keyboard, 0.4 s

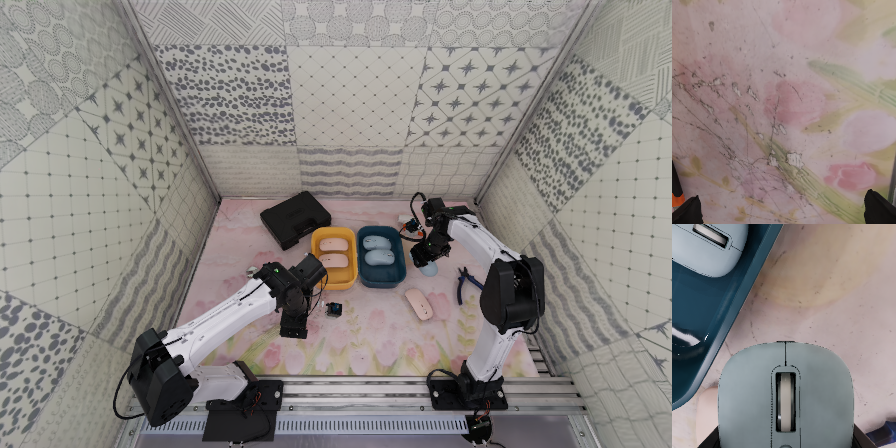R 300 780 480, -4 100 7, 88 0 48, 59. L -88 747 279, 9 99 10, -9 11 -99, 92. Camera 883, 1 78 63, 100 -1 0

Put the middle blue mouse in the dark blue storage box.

R> a35 r9 k2 q16 j2 x5
